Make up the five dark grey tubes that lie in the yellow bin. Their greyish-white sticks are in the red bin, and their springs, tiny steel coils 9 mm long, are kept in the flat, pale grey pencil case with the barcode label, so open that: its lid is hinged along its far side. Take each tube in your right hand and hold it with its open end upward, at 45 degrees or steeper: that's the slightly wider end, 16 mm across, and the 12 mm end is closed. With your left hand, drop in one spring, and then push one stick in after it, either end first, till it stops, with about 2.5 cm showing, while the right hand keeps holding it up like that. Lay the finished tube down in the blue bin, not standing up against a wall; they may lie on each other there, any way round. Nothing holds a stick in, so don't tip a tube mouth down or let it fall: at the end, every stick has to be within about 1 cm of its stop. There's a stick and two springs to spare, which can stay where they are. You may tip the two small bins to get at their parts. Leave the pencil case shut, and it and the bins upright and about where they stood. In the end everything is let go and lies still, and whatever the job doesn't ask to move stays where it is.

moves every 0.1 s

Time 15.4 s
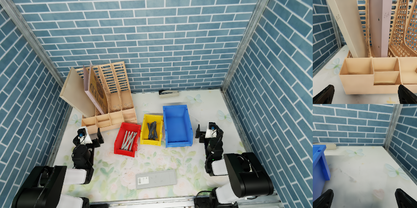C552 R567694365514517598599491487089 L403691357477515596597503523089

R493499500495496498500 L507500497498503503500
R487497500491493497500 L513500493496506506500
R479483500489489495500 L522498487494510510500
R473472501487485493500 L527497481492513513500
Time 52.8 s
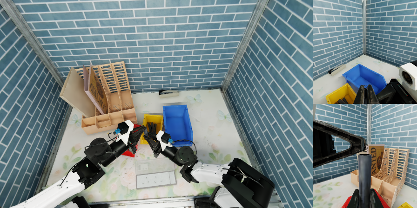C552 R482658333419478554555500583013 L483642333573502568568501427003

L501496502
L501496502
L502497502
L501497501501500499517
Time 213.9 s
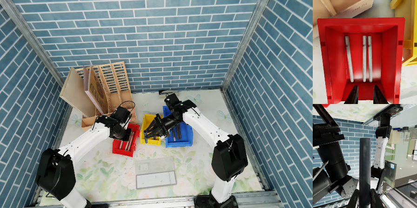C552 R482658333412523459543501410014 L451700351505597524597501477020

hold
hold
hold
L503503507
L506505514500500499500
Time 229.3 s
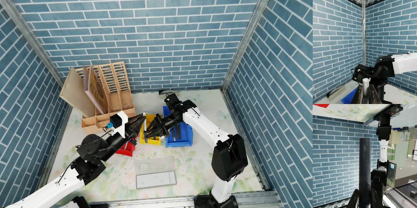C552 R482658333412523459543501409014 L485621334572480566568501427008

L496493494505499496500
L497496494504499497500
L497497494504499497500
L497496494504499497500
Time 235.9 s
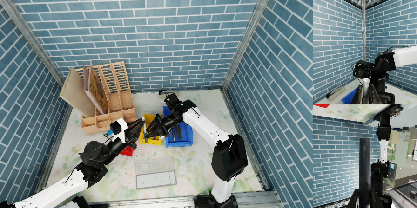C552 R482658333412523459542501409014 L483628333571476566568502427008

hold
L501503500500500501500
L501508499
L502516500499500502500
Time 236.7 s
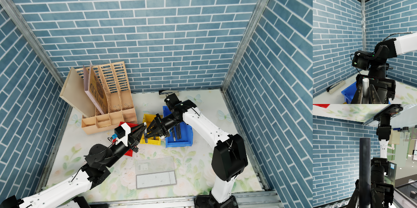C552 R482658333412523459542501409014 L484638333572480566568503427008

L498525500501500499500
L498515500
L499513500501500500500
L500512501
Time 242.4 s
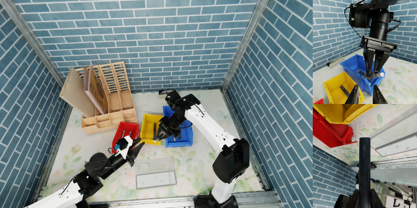C552 R496670335442577475569530434014 L480656325574504567567504426018

R529513507523486480490 L503518494492501514500
R530512508522486480490 L503517494492501514500
R532511510522485479490 L502517494492501514500
R532513513520485479490 L503519493492501514500
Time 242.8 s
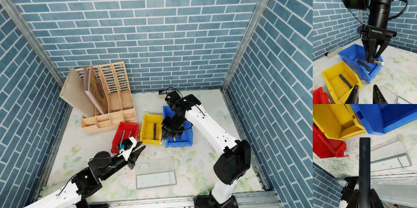C552 R504675338460591486582529451014 L481663323573521565565505424018

R532515516519484478490 L503521492491500514500
R532515519518484477490 L503521492491500514500
R531515521518483476490 L502519493491500514500
R530516523517483476490 L501519494491500513500
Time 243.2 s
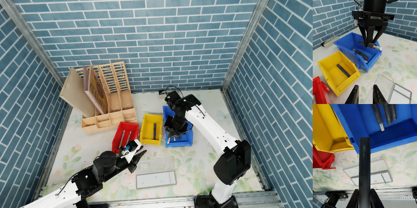C552 R511678342476597496591521465014 L481668321571533562564506423018

R530517525517483475490 L500518493491500513500
R529520527516484475490 L500518491491500513500
R527522529516484474490 L500517491491500513500
R524527531515484475490 L500517491491500513500
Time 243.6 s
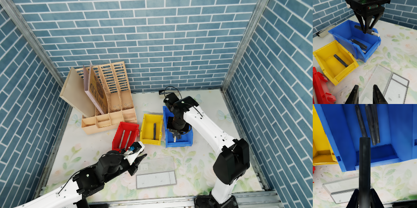C552 R519683349498600509598504483014 L481674318567547558563506422018

R522530532515484475490 L499517492491500513500
R520533534513487479490 L499516492491500513500
R518534536512490482490 L498515492492500512500
R514527533510493486490 L499511493494500510500
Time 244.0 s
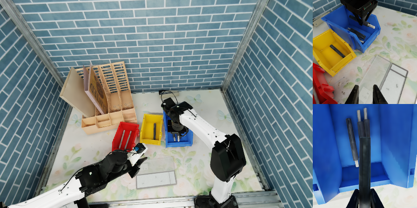C552 R524694355513598517599488495014 L481679316561559553562505422018

R513529533509496490490 L499511493494500510500
R513531533508498493490 L499511493494501510500
R513531531506499494490 L500509493494501509500
R513536524504499495490 L499510492494501510500
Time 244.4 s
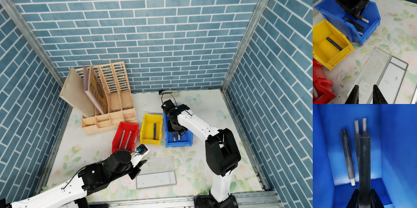C552 R526704362517596521599484497014 L481683314557566549561506421018

R512539518503499496490 L499512491493501511500
R512537511503500496490 L499513490492501512500
R510533508502500497490 L498515490492500513500
R507522508503500497490 L497515488491500513500
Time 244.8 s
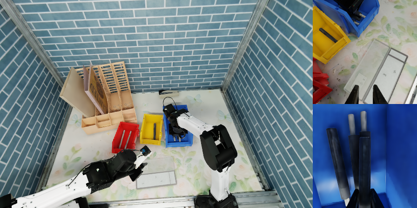C552 R528715363518596519598482498014 L481687312551575543560505420018

R506514508504500498490 L497516488491501513500
R504506507504500498490 L497516487491501513500
R505503505503501498490 L497516486490502513500
R505502504503501498514 L497516485490502513500
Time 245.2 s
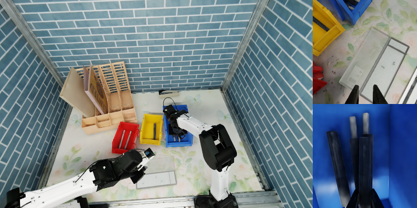C552 R528716364517596521599483498014 L481691309544582536559505419018

R506502503502501498510 L496515485490501513500
R503490503503501498507 L496515485490501513500
R500477502503500498500 L496515484490501513500
R499462499503501497500 L496515485490502513500
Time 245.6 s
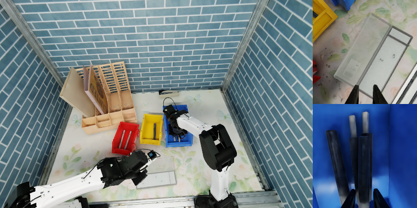C552 R528715364517596520598483498024 L480697306534590528558504419018

R499449499504501497500 L495515484490502514500
R499455499504501497500 L495511487492501511500
R500455491504502497500 L495510487493501510500
R502458483503502496500 L495509487493501510500
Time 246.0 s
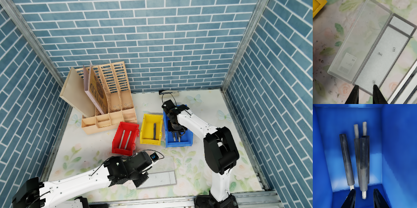C552 R526704363517596521599483498024 L479700303526594522558503418018

R502458481503502496500 L496509488493502510500
R496451483505502499500 L496509488492502510500
R493449486506503501500 L495510488492502511500
R490450486506503503500 L495510487492502511500
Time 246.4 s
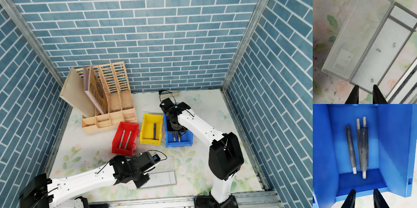C552 R524692357516596522599484497024 L479703302520597516557502418018

R481457492506503504500 L494511486492502511500
R472465498505504504500 L493511486492501512500
R470473502504504504500 L493510487493501511500
R465487505503504503500 L493509488493501511500
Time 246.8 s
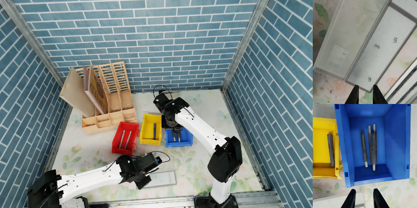C552 R514680357510596527600491495024 L479707299513599511556502417018

R464499505502504503500 L491509487493501511500
R460503506502504503500 L491510487492501511500
R471501505502504502500 L492507489494502509500
R471504509504504503500 L493505490494502508500
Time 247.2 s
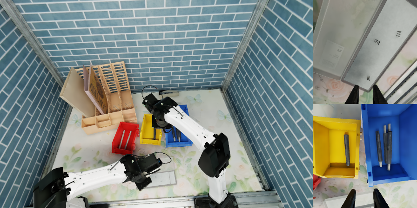C552 R503682357507596527600495494024 L478709298508600506556501417018

R470510512504505504500 L493503491495502507500
R463515515505504505500 L494504491495502508500
R466514514505503505500 L493503491496501507500
R473518512504503503500 L494503491496501507500
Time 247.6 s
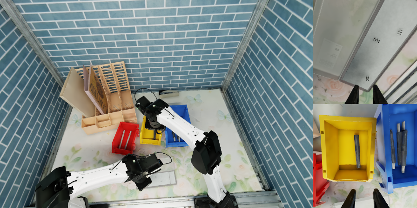C552 R495686358505596526600497492024 L478710297506600505556501417018

R480518511504503503500 L494502492496501507500
R483519511504503502500 L494503492496501507500
R485519510503503501500 L494503492496502507500
R488520507502503500500 L494502492496502506500
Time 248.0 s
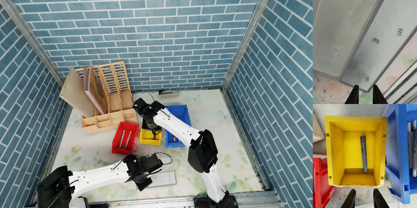C552 R490691360503596527600500490024 L478711297505600504556500417018

R490520505 L494501493497502506500
R492514504 L494501493497502506500
R493512504 L494501493497502506500
R494513504 L494501493497501506500
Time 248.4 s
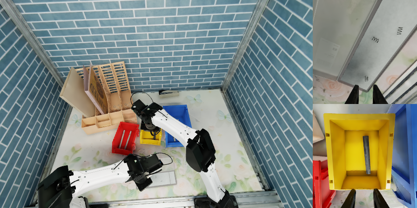C552 R488694361503596527599501489024 L478711296504600503556500417018

R494516504 L495501494497501505500
R494517503 L495500496498501504500
R495515503501501498500 L496500497
R496512502 L498500499
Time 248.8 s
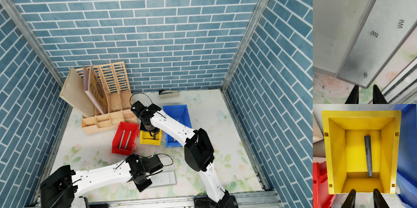C552 R487697361503596527599500488024 L477711295500600501555501416018

R497509502
R497506503
R497506503
R497506503
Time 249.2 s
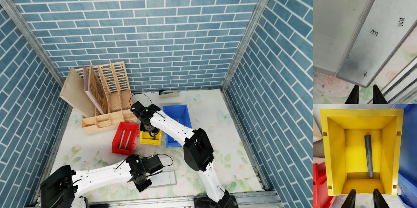C552 R487698361503596526599500488024 L476711295499600500555501416018

R498505502
R500503502
R502501502
R503501502
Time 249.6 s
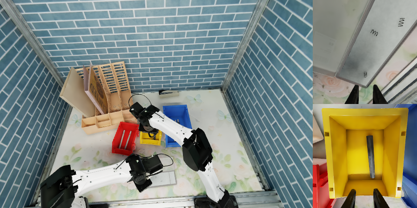C552 R486699362503596528599500488024 L476711295499600500555501416018

R502500501
hold
hold
hold
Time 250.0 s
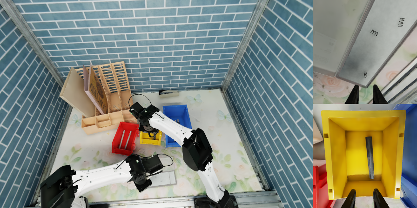C552 R486699362504596528599499488024 L476711295499600500555501416018

hold
R506500507499498496500 L502504501500499499500
R512500515499496493500 L503508502
R513505528498494491500 L502511501500499499495
R514508537498493490500 L500514500500499500495
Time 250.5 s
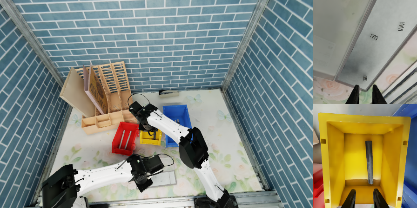C552 R486701364508596527599495490024 L477712295500600501555501416017

R513506531498494492500 L498512498
R511511522499495494500 L495512497
R507512513499495495500 L493510497
R502508512500496498500 L493509497
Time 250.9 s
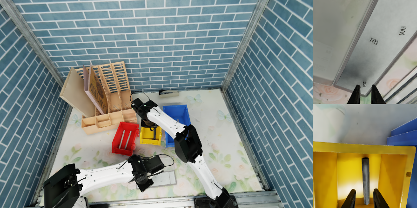C552 R489707374513595527599488494024 L478714296501600501555501416014

R502510510500497499500 L493508497
R503509506 L493507497
R503508504 L493507497
R505509503 L492507497
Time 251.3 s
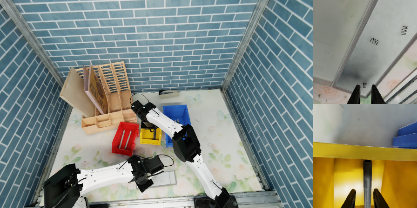C552 R489713374515596525599485496024 L478715296501600501555501416014

R504504504 L494505497
R503499506502499501500 L497502499
R502496506 L499501500
R503497506
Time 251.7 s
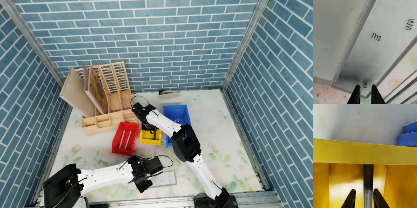C552 R489717373516596525599484497024 L477716295500600501555501417014

R505498504501500501500
R504495504
R503491506
R503491505
R503491505
R503491505
R503491505
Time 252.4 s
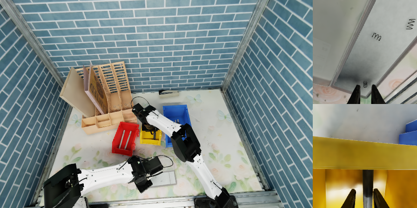C552 R490718373516596524599484497024 L477716295500600501555501417014

R503491505
R501491503
R499492502
R498492501
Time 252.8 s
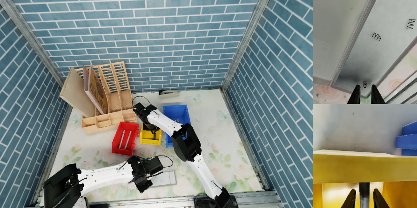C552 R491718374517596524599484496024 L477716295500600501555501417014

R498492501
R498493500
R498496500
hold
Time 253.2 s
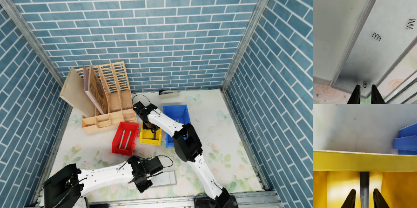C552 R490716375515595526599485496024 L477716295500600501555501417014

R499502499
R499503499
R499503499
R500503499
R500502499
R500502499
R500503499
R500502500
R500502500
R500502499
R500502499
R501505500 L500502500
R501508501 L501504500
R501510501 L501505500
R502512500 L501505500
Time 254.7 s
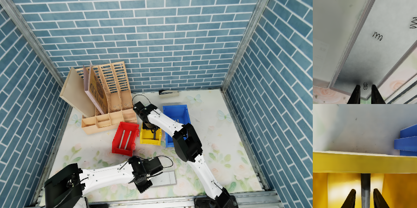C552 R490716375514595526599486496024 L476717295499600500555501417014

R503514499 L501504500
R503515498 L501504501
R503511500 L502503501
R502507501 L502501501
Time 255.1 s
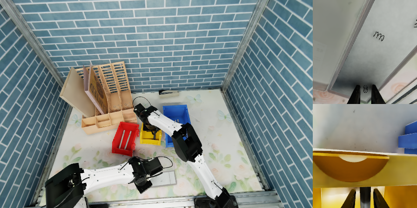C552 R491719374515596525599485497024 L476719295499600500555501417014

R501503502
R502503501
R502503500
R502503500
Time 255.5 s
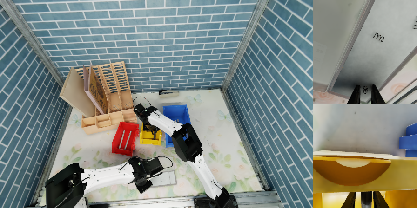C552 R490720374515596526599486497024 L476719295499600500555501417014

R502502500
R502502500
R502502500
hold
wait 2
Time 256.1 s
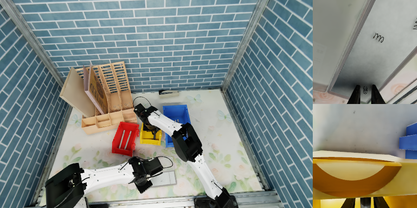C552 R491720374515596526599486497024 L477719295499600500555501417014

R501501500500500499482 L500500500500500500491
R501501500500500499482 L500500500500500500491
R501500500500500499492
R500500500500500500493
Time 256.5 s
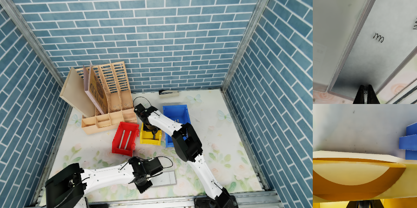C552 R491720374515596525599486497014 L477719295499600500555501417003

R500500500500500500493
hold
R498487499 L502488501501500499500
R496474497501500500490 L503476501501500498500
R490458498502498503490 L506464503504500495500
R484446499504497505490 L509455504508501492500
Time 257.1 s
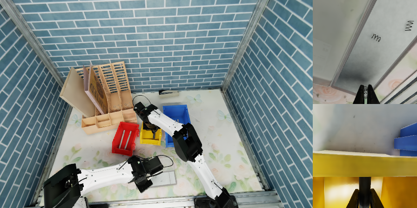C552 R491715375515596526599486497014 L478714295502600502555501417003

R482440500505495507490 L509457503510501489500
R480438499506492509490 L508464501512502489500
R480441497507491509490 L507471502512502489500
R475439500511489512490 L508471501514502487500
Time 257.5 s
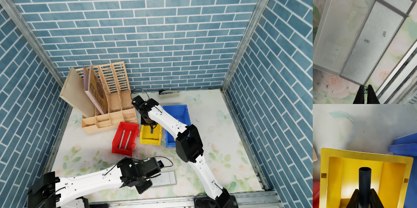C552 R487702376508595530600491501014 L480703295513598511553503415003

R469436505515488516490 L511468501516502484500
R465436507519486519490 L513462503518502480500
R463439508521485521490 L515458506519501478500
R464447505522485520490 L513457510520501477500
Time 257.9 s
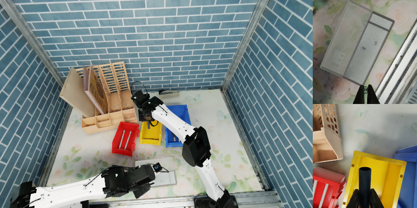C552 R482690377493591541599503510014 L482695293528593524551507414003

R461452506524485521490 L512456511520501477500
R462456504525485521490 L508455517519500477500
R462456503526485522490 L507453522519499476500
R463454502527485522490 L506451527519499475500
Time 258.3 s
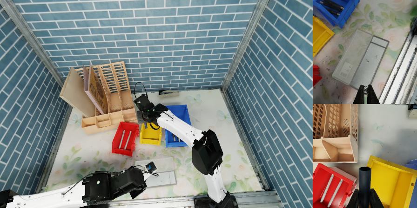C552 R477684375473580554596515525014 L483682296548578539552510415003

R464451501528485523490 L505450529518500474500
R467450498528485522490 L503448532517499474500
R470449495528485522490 L503446531517500474500
R473452497524488519490 L505456522513501479500
